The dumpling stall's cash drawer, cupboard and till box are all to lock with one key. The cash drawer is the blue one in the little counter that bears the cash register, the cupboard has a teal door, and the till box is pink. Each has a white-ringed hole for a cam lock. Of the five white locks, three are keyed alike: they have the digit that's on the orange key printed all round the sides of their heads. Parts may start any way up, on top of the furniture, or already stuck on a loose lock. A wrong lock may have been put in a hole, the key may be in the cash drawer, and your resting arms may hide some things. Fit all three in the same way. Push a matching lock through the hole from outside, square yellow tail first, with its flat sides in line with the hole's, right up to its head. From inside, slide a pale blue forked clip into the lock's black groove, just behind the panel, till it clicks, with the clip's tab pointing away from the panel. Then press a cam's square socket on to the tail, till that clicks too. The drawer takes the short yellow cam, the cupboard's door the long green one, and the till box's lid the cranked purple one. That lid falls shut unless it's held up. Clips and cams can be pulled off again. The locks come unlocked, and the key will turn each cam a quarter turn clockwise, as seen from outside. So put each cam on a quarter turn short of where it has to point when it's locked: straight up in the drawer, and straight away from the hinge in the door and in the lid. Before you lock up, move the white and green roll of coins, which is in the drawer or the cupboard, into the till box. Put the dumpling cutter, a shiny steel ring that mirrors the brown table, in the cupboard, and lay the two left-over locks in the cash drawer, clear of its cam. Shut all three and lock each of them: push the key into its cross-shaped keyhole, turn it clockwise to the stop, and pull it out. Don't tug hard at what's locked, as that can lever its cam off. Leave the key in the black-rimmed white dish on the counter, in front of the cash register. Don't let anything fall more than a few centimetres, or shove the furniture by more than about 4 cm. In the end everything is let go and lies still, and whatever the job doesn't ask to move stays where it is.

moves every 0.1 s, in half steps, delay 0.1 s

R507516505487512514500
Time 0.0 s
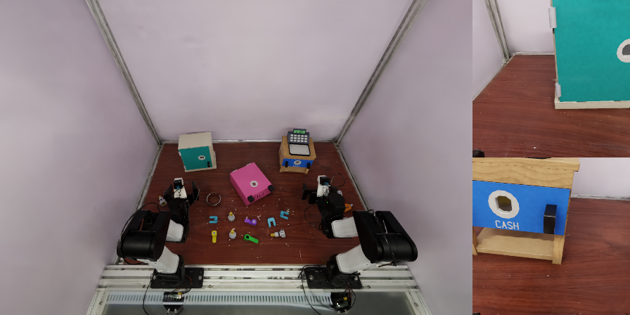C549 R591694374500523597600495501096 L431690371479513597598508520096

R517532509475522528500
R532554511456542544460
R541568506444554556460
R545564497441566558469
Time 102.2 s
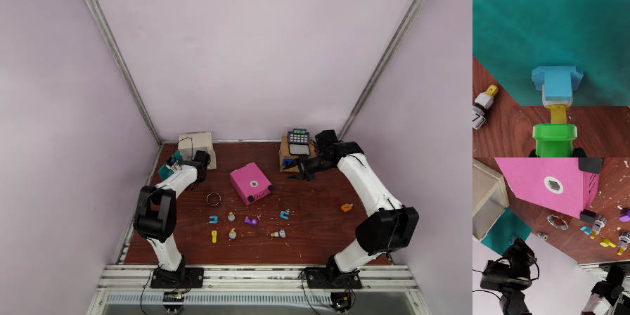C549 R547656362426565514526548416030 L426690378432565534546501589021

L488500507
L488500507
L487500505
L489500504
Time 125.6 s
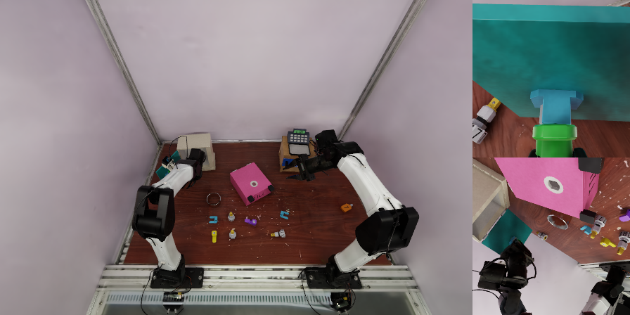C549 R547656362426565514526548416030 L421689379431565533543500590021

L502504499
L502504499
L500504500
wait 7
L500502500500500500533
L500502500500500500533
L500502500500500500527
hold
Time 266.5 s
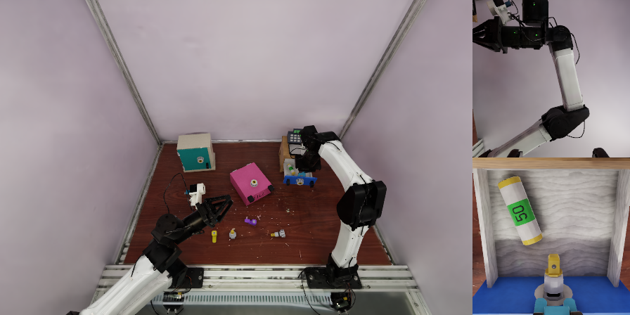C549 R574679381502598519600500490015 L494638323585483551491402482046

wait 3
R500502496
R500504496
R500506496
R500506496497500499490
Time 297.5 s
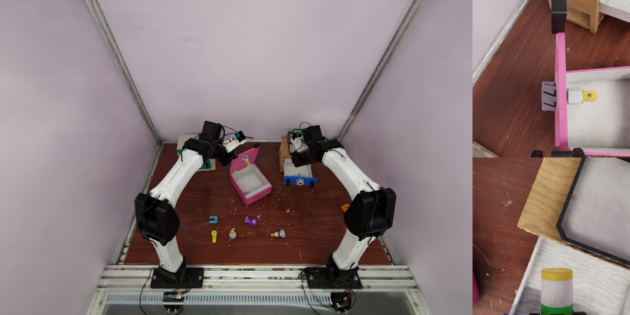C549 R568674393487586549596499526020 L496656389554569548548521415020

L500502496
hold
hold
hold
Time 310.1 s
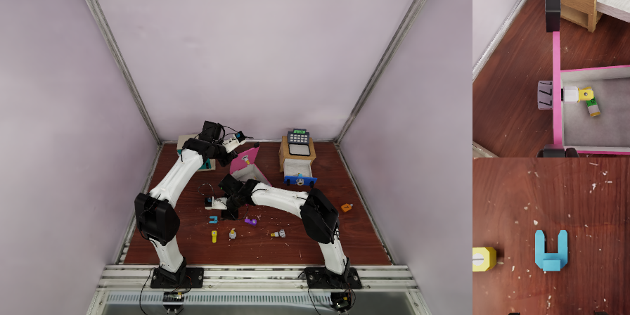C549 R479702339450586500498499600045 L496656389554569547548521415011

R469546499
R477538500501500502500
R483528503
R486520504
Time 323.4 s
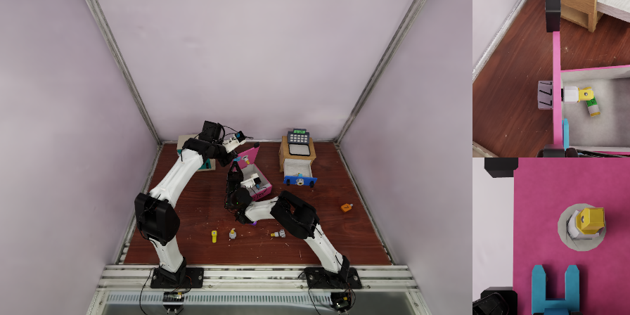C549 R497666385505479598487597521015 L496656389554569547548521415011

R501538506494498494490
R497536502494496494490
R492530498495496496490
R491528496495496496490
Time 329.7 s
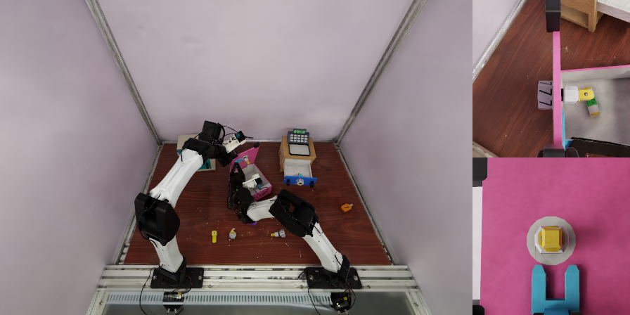C549 R498671387503481598488597520015 L496656389554569547548521415011

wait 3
R500500500500502500490
R503500501
R505498501
R506498503
R508498502
R509498504500504500490
R510500506
R510502506
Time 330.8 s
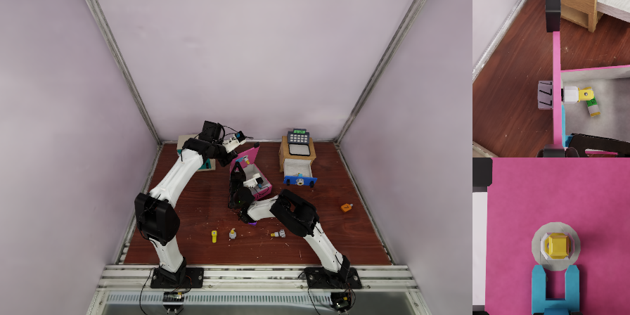C549 R499670388503480598488597520015 L496656389554569547548521415011

R513502506
R514502508
R517502509498504501490
R515504510
R515504510
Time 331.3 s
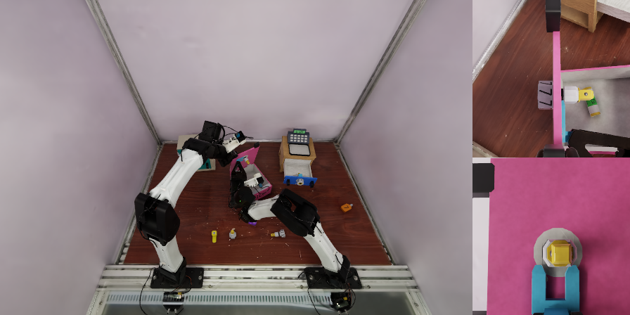C549 R500670388504480598487597520015 L496656389554569547548521415011

R514506508498504501490
R514506508
R512508509
R512508509
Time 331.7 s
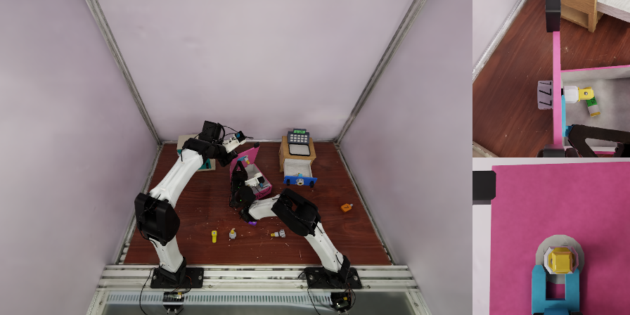C549 R501670389505480598487597520015 L496656389554569547548521415011

R511508507
R511508507
R511506507
R508506507
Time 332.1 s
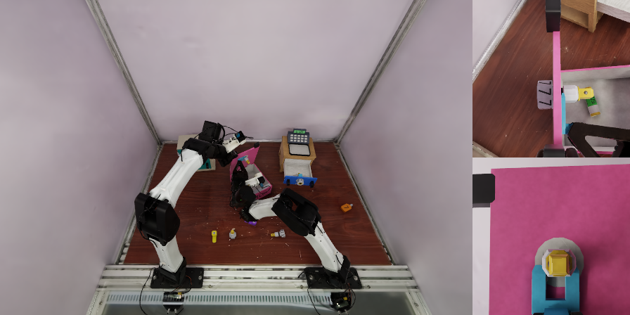C549 R501670389505481598486597520015 L496656389554569547548521415011

R507506505
R507504505
R507504505
R506504503
R506504503
R508504507501500497490
R513502511502496496490
R521502513501496495490
R527502514
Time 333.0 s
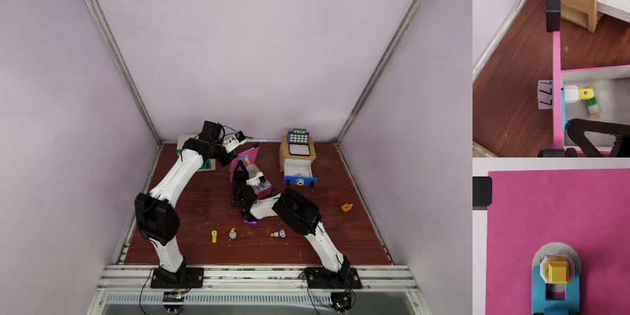C549 R504671391504481598489597520015 L496656389554569547548521415011

R529500511500502500490 L492506498497498502490
R534502510500510504490 L484512493496494505490
R550504515497520506490 L478516490492494507490
R567504519498528508490 L470522488489492509490
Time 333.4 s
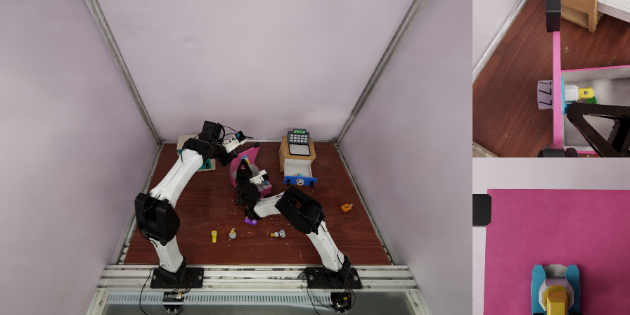C549 R506671392501480598490597520015 L496656389554569547548521415011

R564504518498526508490 L471520489490492511490
R564504518498526508490 L471520489492492509490
R549504513498520508490 L477514492492494507490
R538502510499516505490 L483512494494494506490
R530502508499512505490 L485508495496496505490
R524502505500510504490 L489508497498496504490
R524502505500510504490 L489508497
R518500503500508504490 L492506498
R513500502499506503490 L494504497498498501490
R507500500499502503490 L496502498
R502500499501500502490 L499502498500498500490
R498500497 L499500498
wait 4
R499500498501500502528
R499500498501500502528
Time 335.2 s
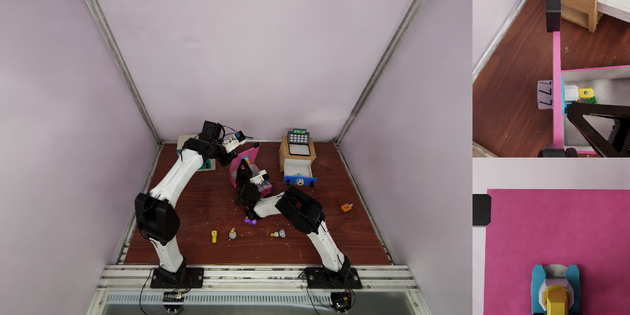C549 R506671392501480598490598520020 L496656389554569547548521415011

R498500497501500502522
R485500490
R479502487500494500500
R479502487500494500500
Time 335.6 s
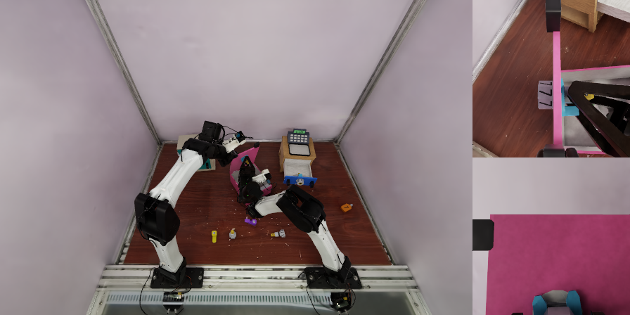C549 R509670393505480598489597520042 L496656389555569547548521415011

R481502490500494500500
R488502495
R520504491498506497500
R546506483497516495500
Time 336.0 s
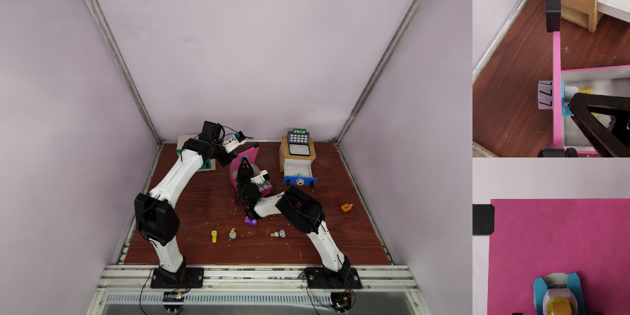C549 R507670392503480598489597520042 L496656389555569547548521415011

R558514469491520489500
R559512459487524486500
R577504462480528477500
R598502466474532467500
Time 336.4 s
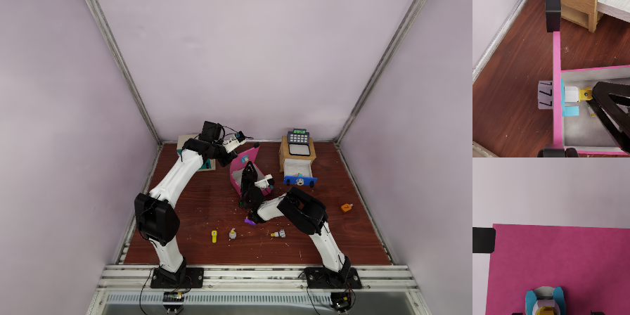C549 R515673387511485598496599515042 L496656389554569548548521415011

R610478506475530466500
R609456541481524467500
R618452568484524468500
R624462574481522467500
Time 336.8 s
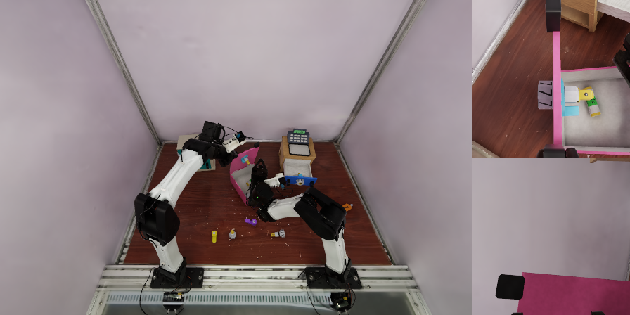C549 R532664389524490596507599509042 L496656389554569548548521415011

R619470569478518466500
R617468566477516469500
R613462559478512471500
R613460555480510474500
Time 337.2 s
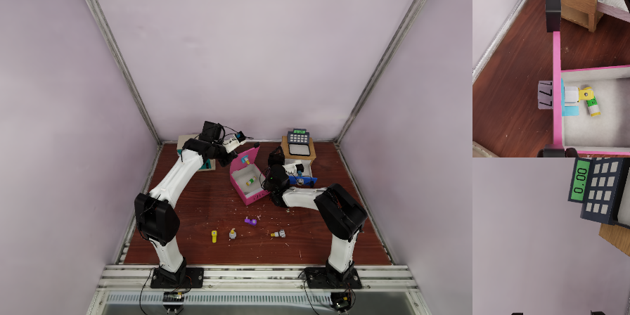C549 R553657400536493593518598500042 L496656389554569548548521415011

R600462544482508478500
R587466538484506481500
R565470525487506486500
R553472515492504491500
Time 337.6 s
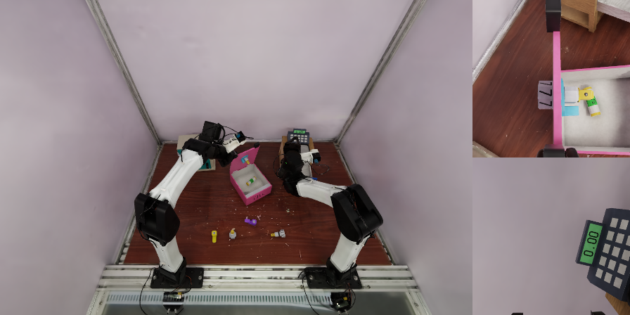C549 R570651406542495591524597494042 L496656389554569548548521415011

R517494509494500494500
R488512507494494497500
R483516507494494497500
R490514506494496497500
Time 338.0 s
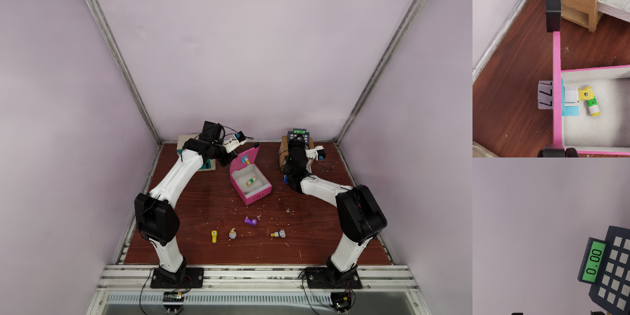C549 R572650407542496591525597493042 L496656389554569548548521415011

R492512507495498499500
R494512506
R494510506
R494510506
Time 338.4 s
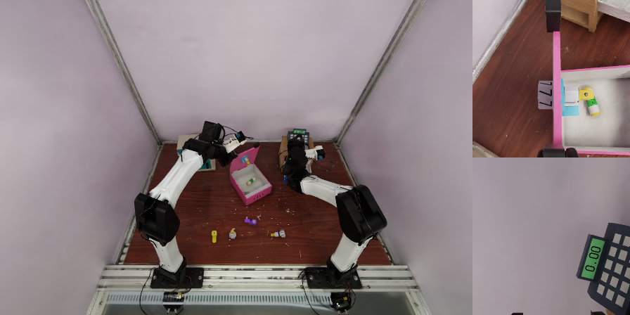C549 R571650407542496591525597492042 L496656389554569548548521415011

R496510505
R498510504
R498510504
R498510504
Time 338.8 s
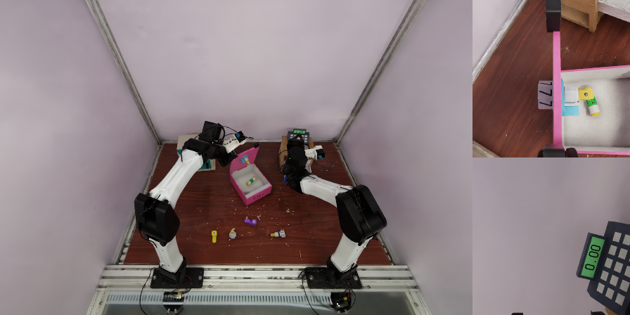C549 R571650408541497591525596492042 L496656389554569548548521415011

R499506503
hold
hold
hold
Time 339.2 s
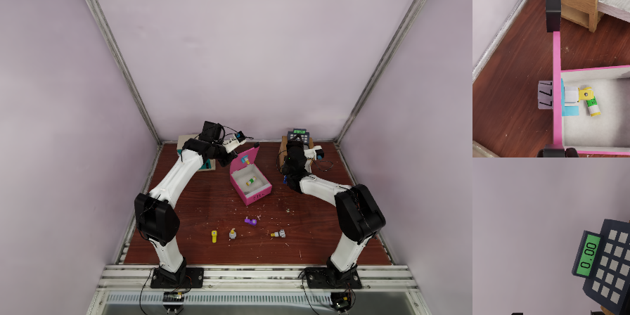C549 R571652408541498591526596491042 L496656389554569548548521415011

L500500500500502500514
L500500500500502500505
hold
L504490511509504499500
L506486515511504498500
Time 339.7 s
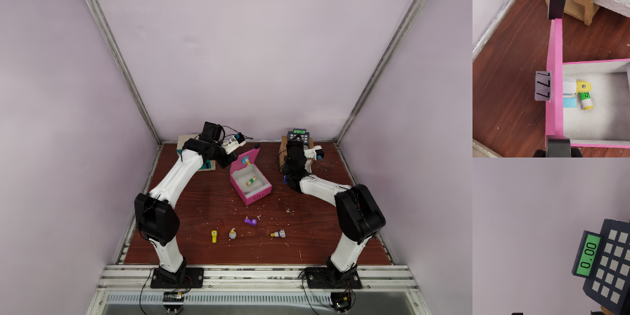C549 R571652408541498591526596491042 L495658387553572545549517415016

L506488515511504498500
L506486515511504498500
L501490509522500506500
L494494501530494515500
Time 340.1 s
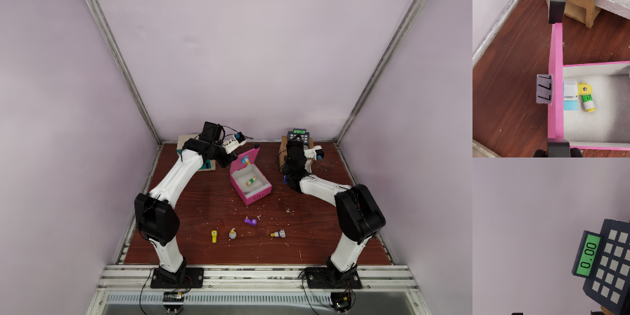C549 R571652408541498591526596491042 L495658388554571546549519415016

L498498485534492519500
L509490479538494522500
L523490473541498522500
L526498473541500522500
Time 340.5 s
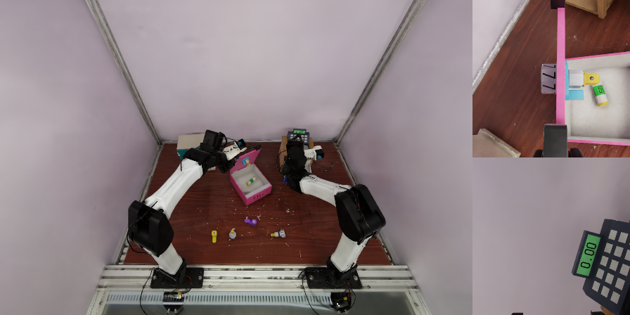C549 R571652408541498591526596491042 L495659383546567558547537420016

L526510469547498526500
L527514466554496529500
L532528463555496535504
L535536465555496535500
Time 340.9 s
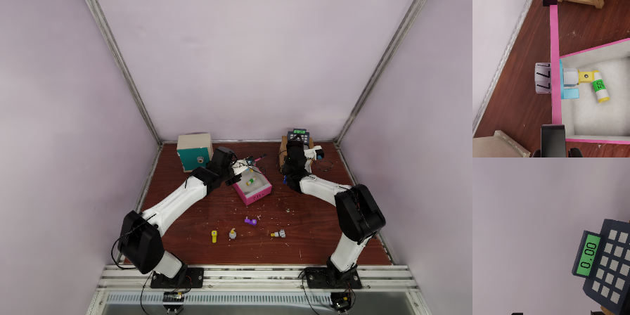C549 R571652408541498591526596491042 L501666373539561569536559427017

L530538468557494534505
L524536470559494533500
L519526473559494530500
L518516476562494527500
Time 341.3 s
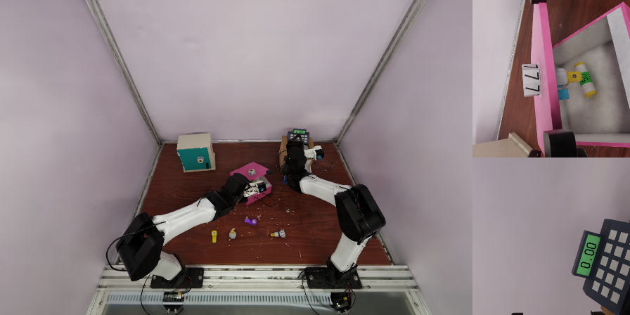C549 R571652408541498591526596491042 L507679364531552579518579441022

L518520480557492522500
L519532482552492521500
L514538487542494520500
L508534491536496518500
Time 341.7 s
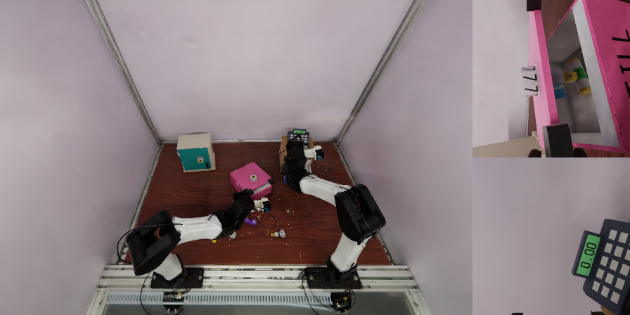C549 R571652408541498591526596491042 L509689358526539588503591459022

L507522496533494513500
L508520498532494511500
L504530495522496510500
L501538495515498510500
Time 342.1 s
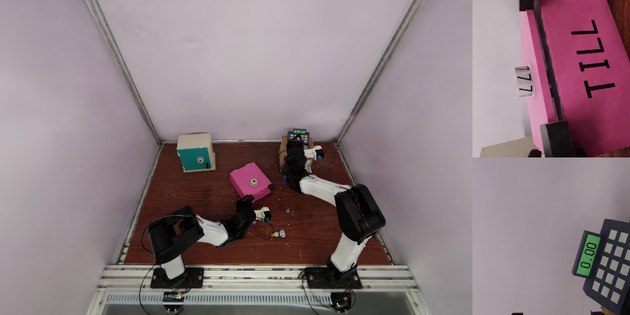C549 R571652408541498591525596491042 L510695357522528593494596472022

L514528496505502504500
L526518497501508502500
L524520493498508504500
L522520494496508505500
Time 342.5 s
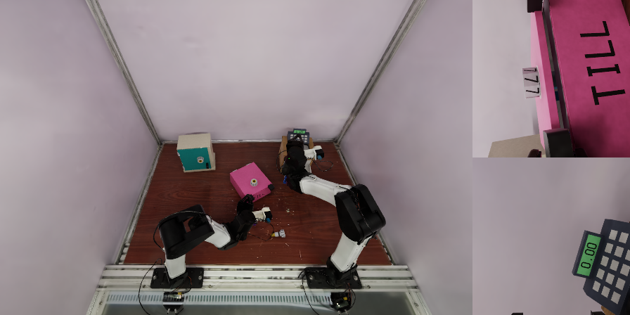C549 R571651408541498591525596491042 L510695358522524595495597477022

L521520492495508503500
L521520492495508503500
L521520492495506503500
L519520493495506503500
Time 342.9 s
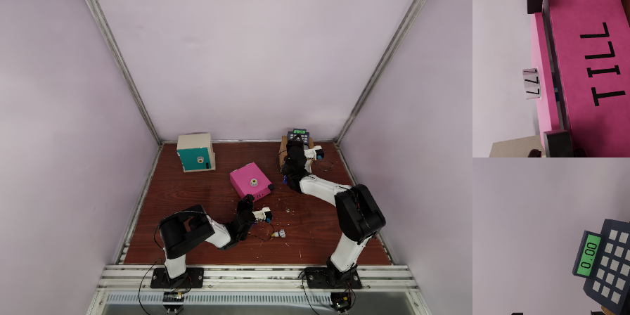C549 R571651408541498591525596491042 L511695358522523595495597477022

L517520493495506503500
L509520492496504505500
L505520493496504505500
L502520492494502506500
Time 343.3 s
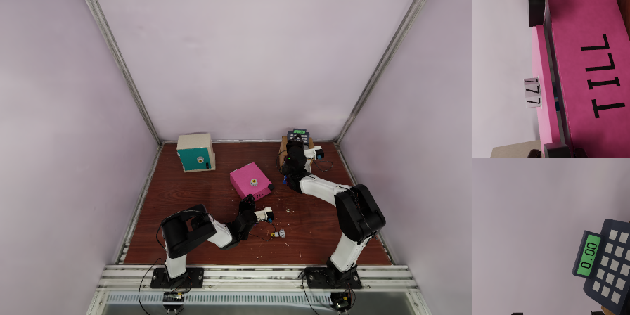C549 R571651408541498591525596491042 L514697357525525594494597476022

L496508498
L492494502
L492494502
L492494502
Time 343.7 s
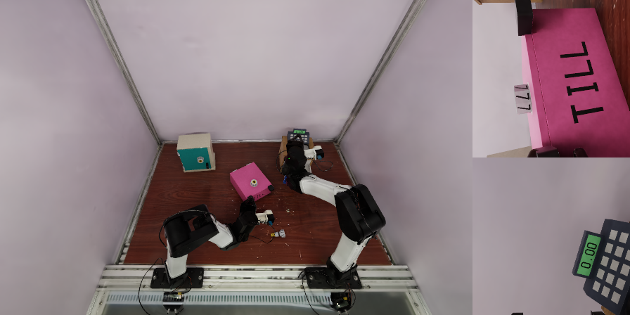C549 R571651408541498591525596491042 L514699357526526593493596475022

L494494501
L494494501
L494496501
L495496503
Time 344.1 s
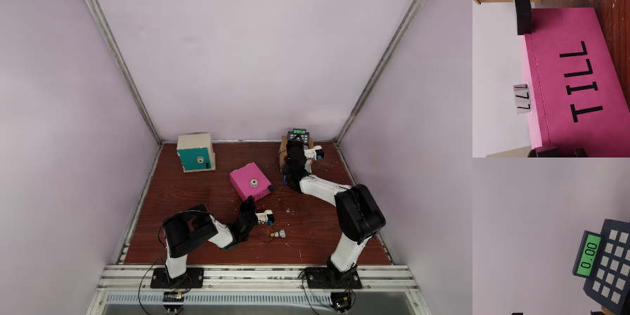C549 R571651408541498591525596491042 L514699357526527593492596474022

L497496502
L497496502
L497496502
L497496502
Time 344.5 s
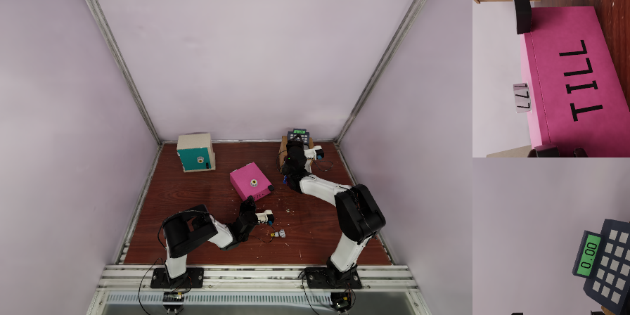C549 R571651408541498591525596491042 L514698357525527593492596474022

L498496501
L499496503
L501496502
L501496502
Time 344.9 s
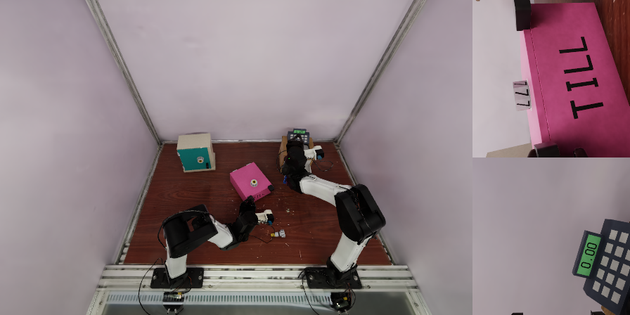C549 R571651408541498591525596491042 L513698357524527593492596474022

L503496501
R492502493487498486500 L471498487500494504500
R486506487475496473500 L440500472499486510500
R472522479455490454500 L437498460500486512500
R458534471442484441500 L454494457502490511500
R445544465433476433500 L462478478501490513500
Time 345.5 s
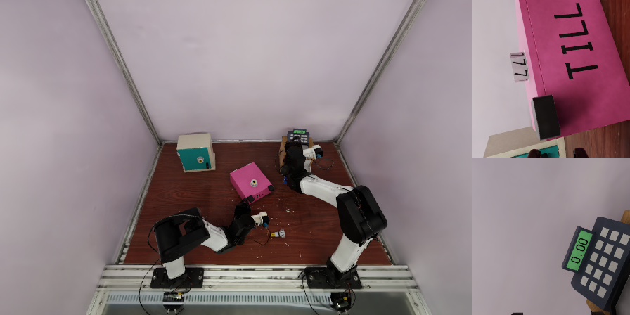C549 R568653406538505592539589478042 L506697352518527594489596474022

R440558461427470427500 L452464498501488518500
R439564455426466425496 L426456520498482517500
R442566448426462425500 L405462532493478520500
R443574443426458425500 L383472545487470514500
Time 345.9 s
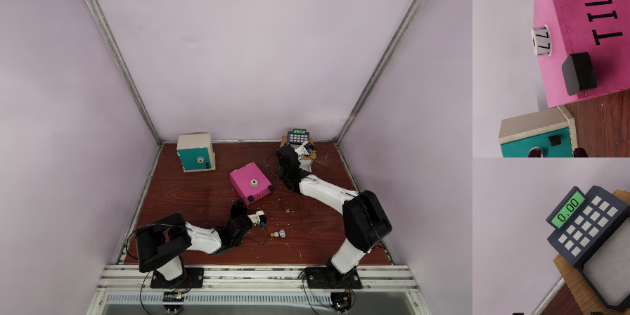C549 R557660401528525593569562463038 L497688353510526596489596475022

R444582440425454423500 L376478549484464509500
R446578432428450424500 L376476549483462498500
R450572425430448427500 L381470551484462488500
R451568420432444431500 L383464545486462480500
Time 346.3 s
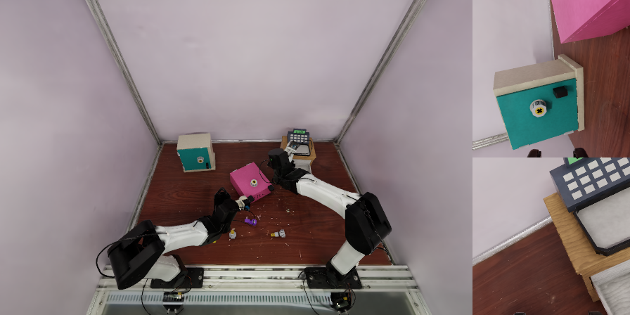C549 R549668394519544588590528466038 L478683361490531595494595469022

R453564416433442433500 L382462541489462477500
R458566411434440434500 L387460533489464474500
R460568408435438436500 L392460528491466473500
R462576402433434437500 L405460520494472474500
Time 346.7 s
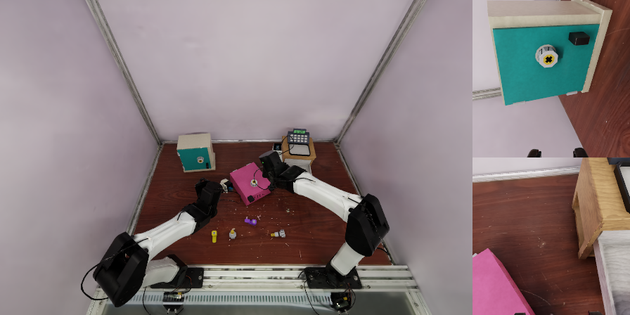C549 R538673382509564576600492494038 L454673369469536588516593467022

R463580397432432438500 L420462517498476476500
R464576391431430441500 L443468513501484481500
R467572387432428442500 L459468512503488485500
R470566385432426447500 L492480514502500492500
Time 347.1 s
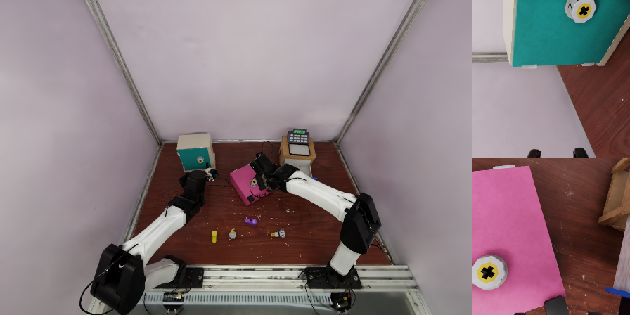C549 R530679369505581558590472532038 L441668371460539583529591471022

R474564383430426448500 L516486519502508496500
R476562380430426451500 L522492517503510498500
R480560378431424452500 L518492515502508499500
R485560375430424455500 L514492515502506499500
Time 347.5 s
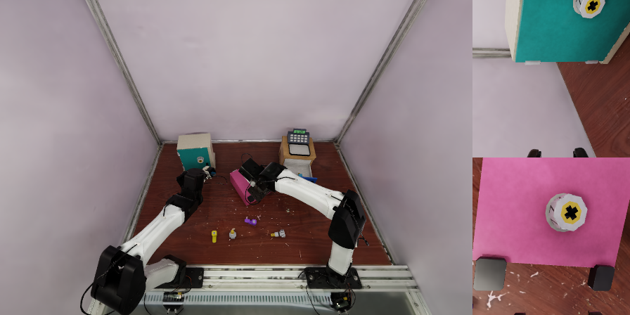C549 R522685356504594535566471569038 L441667371461539583530591471022

R489556377431422457500 L513492514
R490552388433428460500 L513492514
R493548397437430463500 L513492514
R498542418448444470500 L512492512
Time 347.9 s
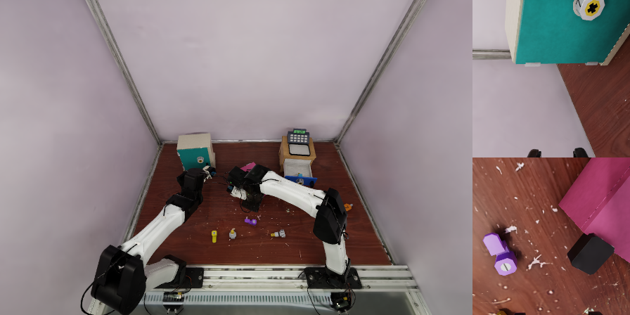C549 R515691343510599512533486593038 L441667372462540583529591470022

R502538432457454474500 L508492509
R512536449470472480500 L506494506
R517538462480486486500 L504496502
R524532470486494487500
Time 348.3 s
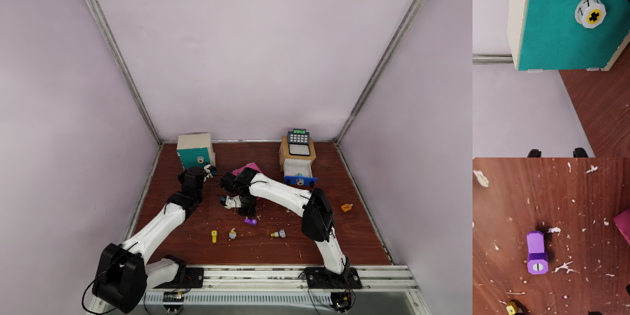C549 R512695338513599503517495599038 L442666373463539584529591471022

R524528474488496488500
R519516477489496490500
R517510478491498492500
R519510477489498490500
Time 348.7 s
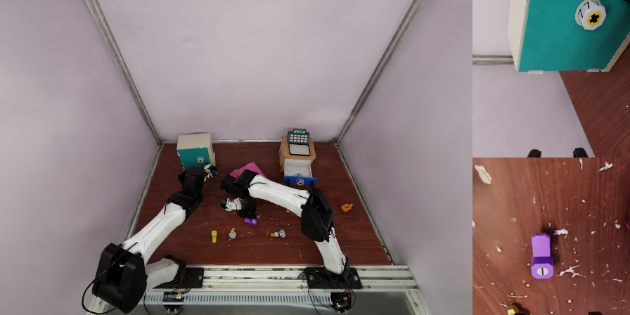C549 R513697337514599502516496599038 L442666373463539584529591471022

R520510479489498490500
R518508480489498490500
R518506483492498491500
R514504487493498492500
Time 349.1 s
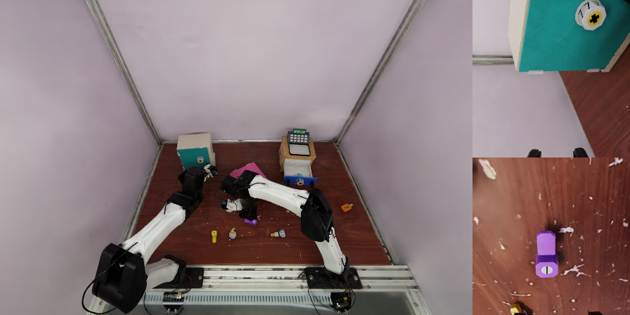C549 R514698336515599499516498599038 L442666373463539584529591471022

R509504492497498495500
R504502495
hold
hold
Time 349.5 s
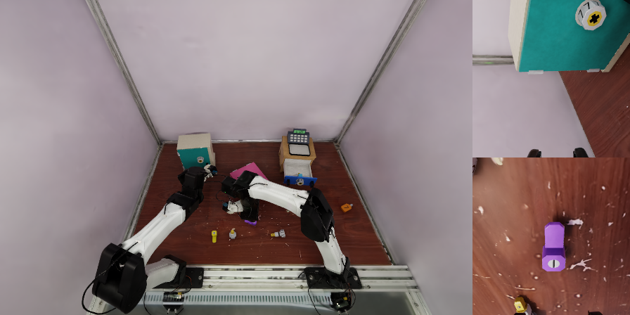C549 R515698334518598497515500599038 L442666373463539584529591471022

hold
hold
R495520507502500503512
R492536509504500507512
